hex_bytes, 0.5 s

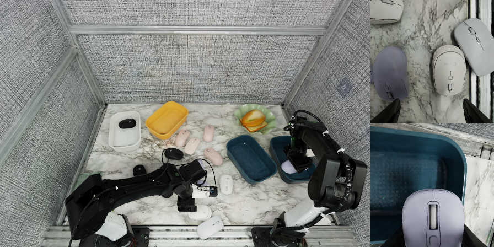R 495 774 397, 29 95 -11, 13 -15 -98, 58. L 37 802 257, 33 94 -1, -6 1 -100, 79. Camera 881, 1 77 63, 100 -1 0

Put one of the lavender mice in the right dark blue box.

89880388C7E98218349758818A68547E181A7FF240
